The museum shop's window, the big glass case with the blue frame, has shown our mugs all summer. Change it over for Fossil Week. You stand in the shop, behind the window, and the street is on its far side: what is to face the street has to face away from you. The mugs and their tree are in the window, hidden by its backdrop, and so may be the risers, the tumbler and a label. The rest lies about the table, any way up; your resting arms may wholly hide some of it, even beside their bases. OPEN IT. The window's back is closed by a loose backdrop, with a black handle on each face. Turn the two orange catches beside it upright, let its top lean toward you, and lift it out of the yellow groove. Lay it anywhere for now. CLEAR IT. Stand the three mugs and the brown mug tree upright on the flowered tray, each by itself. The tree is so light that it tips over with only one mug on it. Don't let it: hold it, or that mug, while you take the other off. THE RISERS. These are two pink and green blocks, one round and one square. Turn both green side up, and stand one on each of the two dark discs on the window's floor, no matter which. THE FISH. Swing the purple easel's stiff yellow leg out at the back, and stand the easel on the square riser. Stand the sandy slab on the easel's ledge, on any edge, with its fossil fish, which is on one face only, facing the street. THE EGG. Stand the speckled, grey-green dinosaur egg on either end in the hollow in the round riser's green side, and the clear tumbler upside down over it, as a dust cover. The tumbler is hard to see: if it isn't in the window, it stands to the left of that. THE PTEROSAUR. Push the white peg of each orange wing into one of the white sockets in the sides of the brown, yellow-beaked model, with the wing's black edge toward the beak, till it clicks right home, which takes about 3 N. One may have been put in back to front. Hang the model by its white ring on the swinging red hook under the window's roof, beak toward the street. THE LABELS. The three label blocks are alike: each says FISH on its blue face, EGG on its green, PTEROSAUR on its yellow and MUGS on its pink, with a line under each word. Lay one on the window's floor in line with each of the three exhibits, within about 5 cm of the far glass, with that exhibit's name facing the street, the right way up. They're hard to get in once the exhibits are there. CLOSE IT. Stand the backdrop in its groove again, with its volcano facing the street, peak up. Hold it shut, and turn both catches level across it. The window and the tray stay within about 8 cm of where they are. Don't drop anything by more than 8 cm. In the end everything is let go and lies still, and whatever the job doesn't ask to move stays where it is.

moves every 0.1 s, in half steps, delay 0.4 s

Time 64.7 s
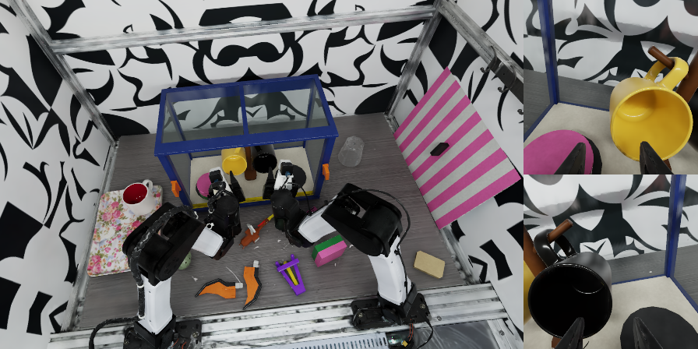C556 R507692384493510599599515506042 L464692379482507598597483519043

R489494535 L501504532504502500500
R492496527 L504502522
R492496521 L507504517
R493496513 L507502509
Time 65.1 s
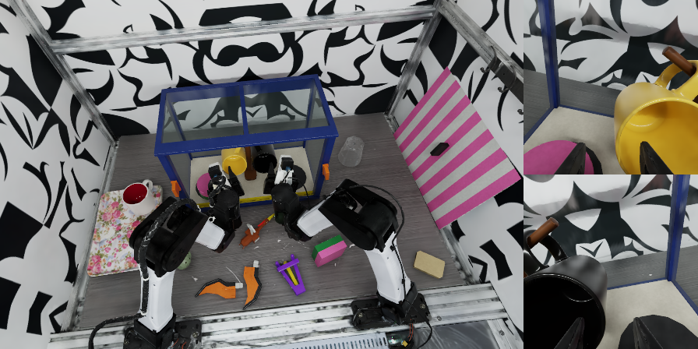C556 R507693390493510599599516505042 L462694385478506597596482523043

R491496509 L508500505
R494496505 L508500503
R494494505 L508500501
R494494505 L506500501
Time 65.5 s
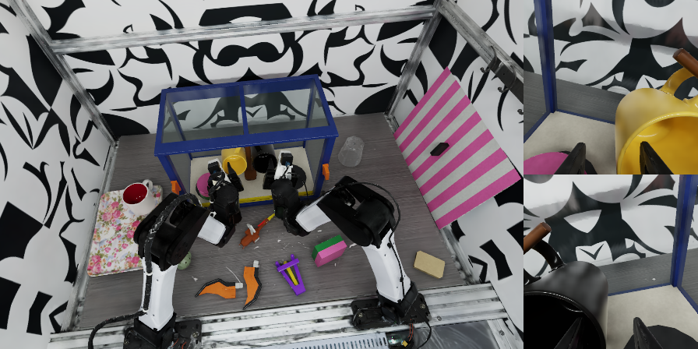C556 R506693393493510599599516506042 L461694388478505597595481523043

R495494506 L506502501
R496494504 L506502501
R498496502 L504502500
hold
hold
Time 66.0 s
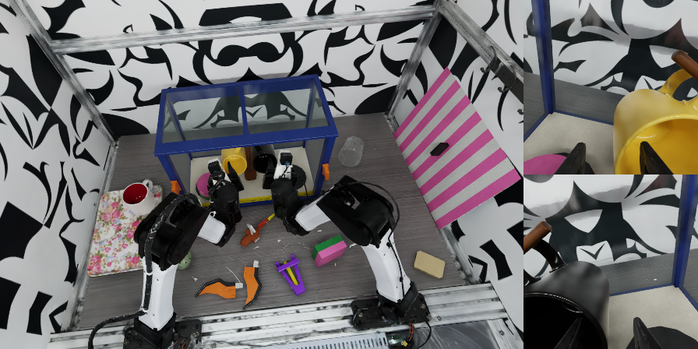C556 R506693394492510599598516506042 L462694389479505598596481522043

hold
R500500500500498500460 L500500500500498500460
R500500500500498500460 L500500500500498500460
R500500500500498500480 L500500500500498500480
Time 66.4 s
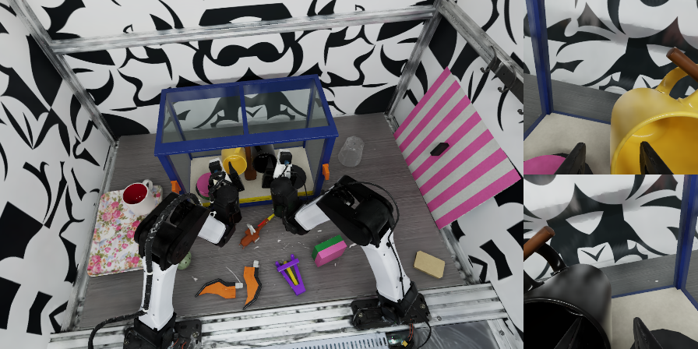C556 R506692394492509599598517506042 L462694389480505598596482521043

R496502498500498500494 L500508498498500502495
R498500498500500500494 L502506498498500502495
R500500498500500500494 L502504498498502500495
R502498498500504504494 L502502496498500496495
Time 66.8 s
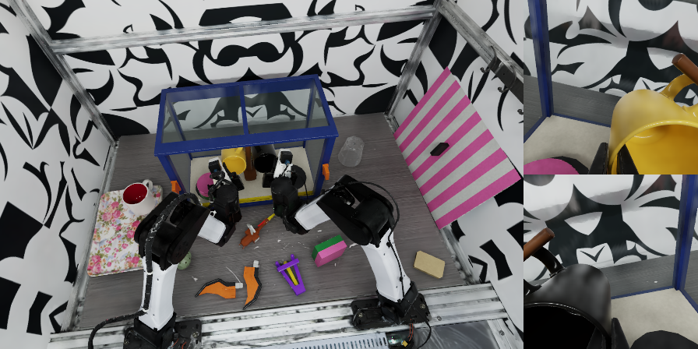C556 R506693394491509599598517507007 L462693389479504598596482522006

R502494496497506508494 L500500496499498492495
R506490499497510514494 L498494496501496488495
R512484499496514518494 L492488495502492482495
R514480499496514518494 L494482495502494482495
R514474499499512516494 L496476496501494484495
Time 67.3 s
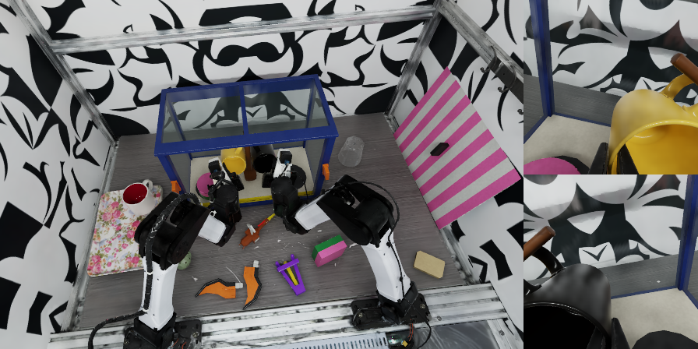C556 R505693394491509599598517508007 L462693389478504598596481522006

R514472501499510514494 L496474496501496486495
R514470501499510512494 L496474498503496488495
R514470501501510512494 L496472498505496488495
R514470501501508510494 L496472498505496490495
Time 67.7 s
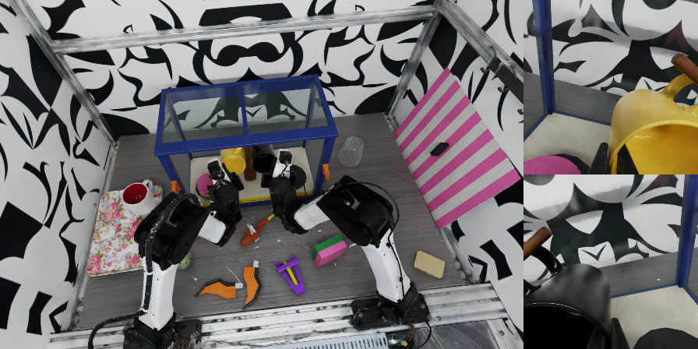C556 R505693394492510599598520505007 L462694389478505597595479523006

R514470501503510510494 L496472498505496490495
R512470501503508510494 L496474498505496490495
R512470499503508510494 L496474498505496490495
R512470501503508510494 L496474500505496490495
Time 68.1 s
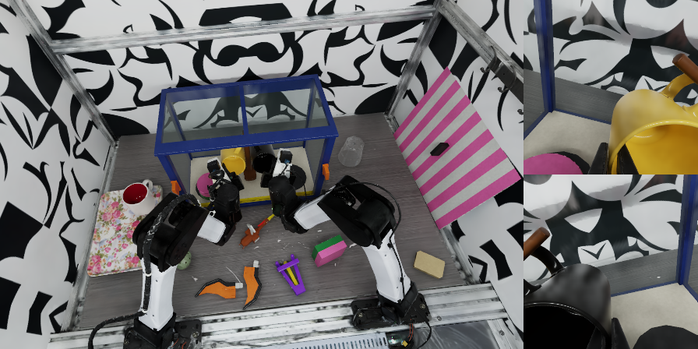C556 R505693394492512599598521505007 L462694389478506597595479523006

R512472501505508508494 L496474500507496491495
R508472501507506509494 L496476500509498493495
R508472503507504507494 L496476502508498495495
R504476502507502507494 L496476502508498495495
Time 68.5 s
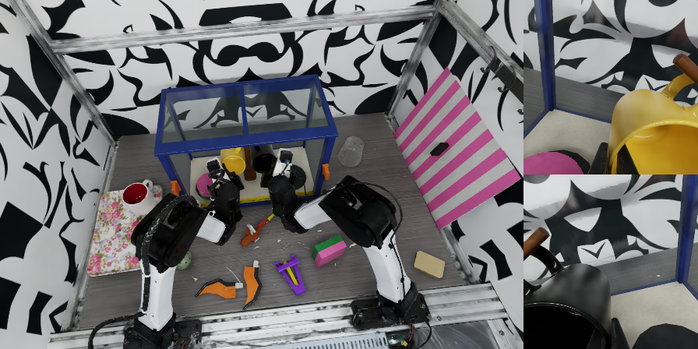C556 R505693393493513599598522504007 L462694388477508597595478524006

R500478502505500506494 L498476502508498497495
R496480502505498506494 L500476500508498497495
R494480501505496506494 L500478502508500497495
R492482501506496505494 L502480502508500497495
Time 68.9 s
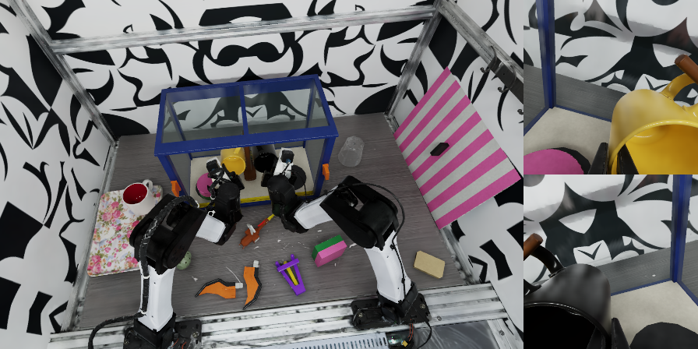C556 R507692393497513599598522500007 L462694388477509597594477525006

R492486501504496504494 L504482502506502497495
R492492501504496502494 L504486502506502499495
R494494501 L504490502
R494496501 L504494502
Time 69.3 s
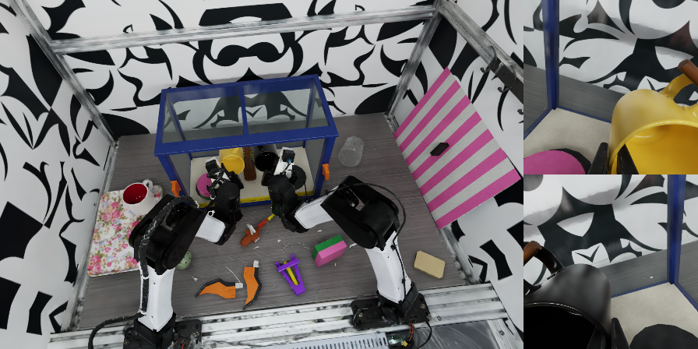C556 R507690394498512599597523500007 L461692388475508597594476526006

R496500502
hold
L502504502
L502504500
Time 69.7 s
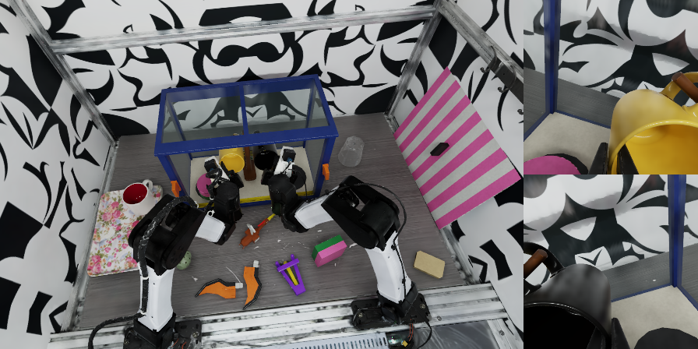C556 R506689394496510599597525501007 L461690388475505597593473525006

L504504500
L502504500
L502504502
hold
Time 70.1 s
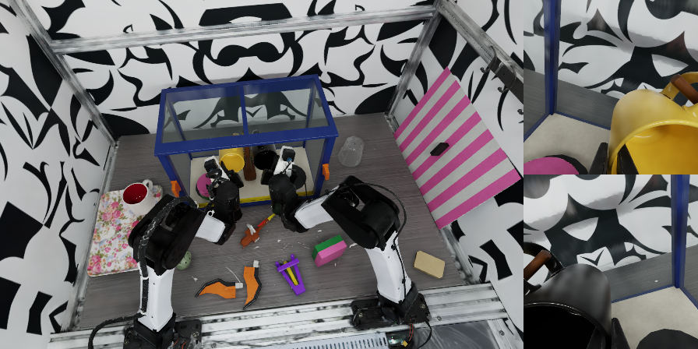C556 R506689394496510599597525502007 L461690388475505597593474525006

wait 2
R510498503 L490500501
R520494504 L480496500
R534488505 L468488497
R544480502 L457482492
R548474500 L445474487
R548470500 L443472487
R544474500 L449478488
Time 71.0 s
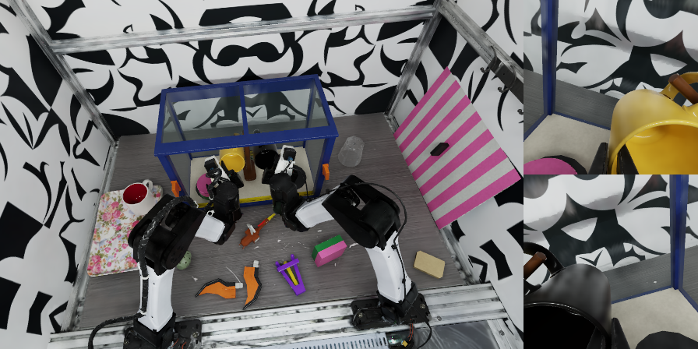C556 R508689395496510599597524501007 L461690389477505597594474523006

R538482499 L457486488
R526492496 L471498489492502503495
R516500495496496498494 L479506490492502503495
R507508493494496495494 L489512491492502503495
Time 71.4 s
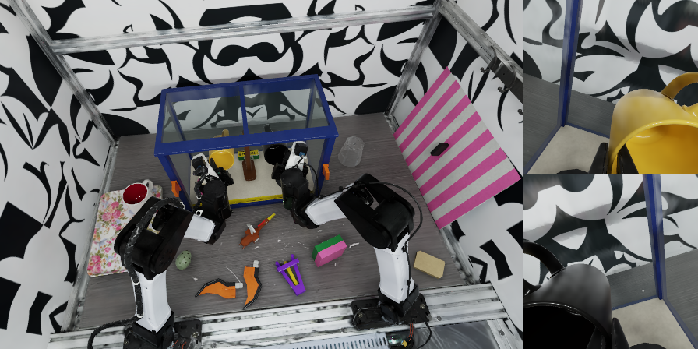C556 R517683396497509600597526500007 L451684388475503597593472525006

R501512492494496495494 L493516489492502503495
R501512492494498495494 L495516492492502503495
R501512492494498495494 L495514492494502503495
R503510492494498495494 L495510492494500503495
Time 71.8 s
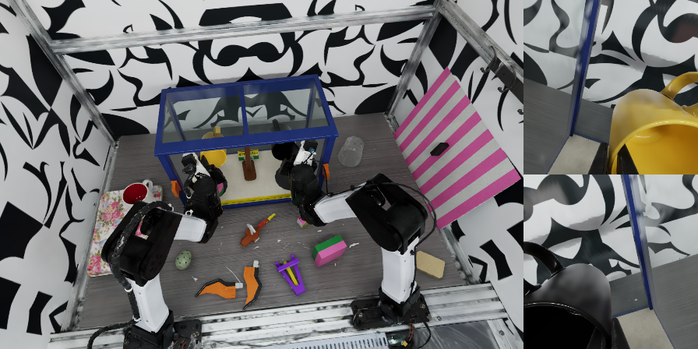C556 R521681397498508600596527500007 L447682388475503597593472525006

R503510492494498495494 L493510491494500503495
R501508494 L493508493
R500506498 L494504495
R500504498 L496502498
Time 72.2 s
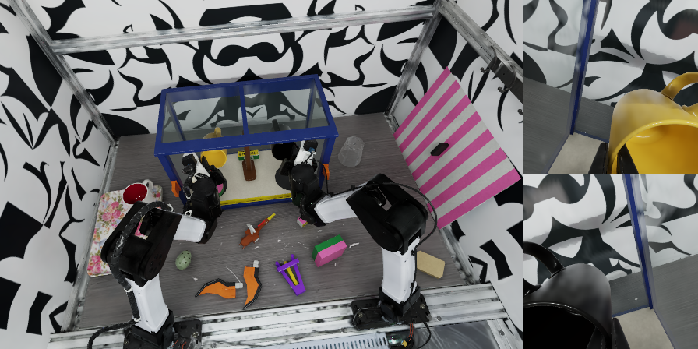C556 R521681397497509600597526501007 L448683387476504597593473524006

L500502498
hold
hold
hold
